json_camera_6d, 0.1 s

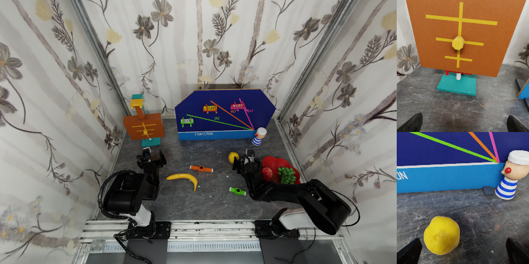R 258 153 917, 2 -50 87, 100 4 0, 95. L -264 125 914, -25 -64 73, 96 -24 12, 95. Camera 912, 1 -63 -78
{"right": {"position": [0.258, 0.153, 0.917], "rotation": [0.034, -0.866, -0.498, 0.999, 0.038, 0.002], "gripper": 0.095}, "left": {"position": [-0.264, 0.125, 0.914], "rotation": [-0.101, -0.730, -0.676, 0.963, -0.243, 0.118], "gripper": 0.095}}

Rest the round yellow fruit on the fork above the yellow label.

{"right": {"position": [0.244, 0.168, 0.925], "rotation": [0.061, -0.901, -0.429, 0.994, 0.093, -0.055], "gripper": 0.095}, "left": {"position": [-0.264, 0.125, 0.914], "rotation": [-0.101, -0.730, -0.676, 0.963, -0.243, 0.118], "gripper": 0.095}}
